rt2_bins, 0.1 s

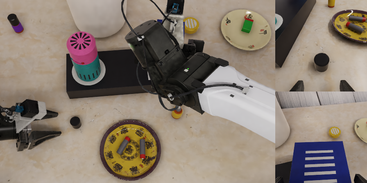R 379 -85 190, 81 -11 -57, -13 -99 1, 90. L 234 194 39, 23 -87 -43, -97 -26 1, 45. Camera 3 -2 745, 41 -2 -91, -1 -100 2

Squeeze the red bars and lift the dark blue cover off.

0 130 128 127 128 128 128 10 128 128 128 128 128 128 129
